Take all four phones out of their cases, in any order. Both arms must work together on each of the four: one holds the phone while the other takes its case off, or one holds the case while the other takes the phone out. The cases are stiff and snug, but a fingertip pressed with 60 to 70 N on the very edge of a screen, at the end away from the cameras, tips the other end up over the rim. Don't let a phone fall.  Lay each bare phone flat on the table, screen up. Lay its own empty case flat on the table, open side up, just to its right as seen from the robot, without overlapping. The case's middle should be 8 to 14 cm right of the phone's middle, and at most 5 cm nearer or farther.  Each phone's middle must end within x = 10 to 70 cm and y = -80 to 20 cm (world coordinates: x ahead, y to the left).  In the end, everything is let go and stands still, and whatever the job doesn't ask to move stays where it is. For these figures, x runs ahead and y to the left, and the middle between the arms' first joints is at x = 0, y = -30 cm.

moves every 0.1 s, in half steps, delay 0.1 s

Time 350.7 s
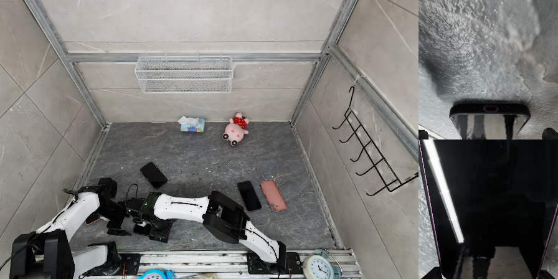C550 R457715310501600498519501598071 L425711315541591493515501599091

R501516502
R501516502
R501516502
R501516502 L499498503
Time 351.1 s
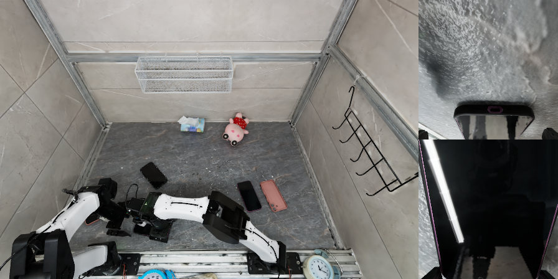C550 R457715310501600498519501598071 L424711314540591492515502599091

R501516502 L500498504
R501516502 L500498504
R501516502 L500498504
R501516502
R501516502
R501516502
R501516502 L507506508502502499500
R501516502 L512512512
R501516502 L512514512502504499500
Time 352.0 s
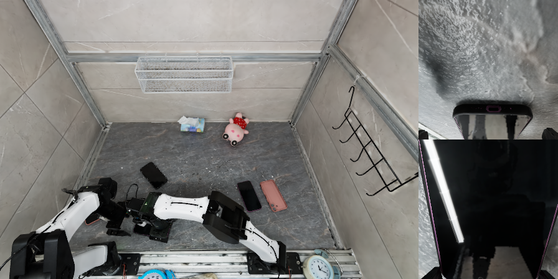C550 R457715310501600498519501598071 L425711315540591492516502599091

R501516502 L512518509
R501516502 L511520507
R501516502 L513522502
R501516502 L512526497
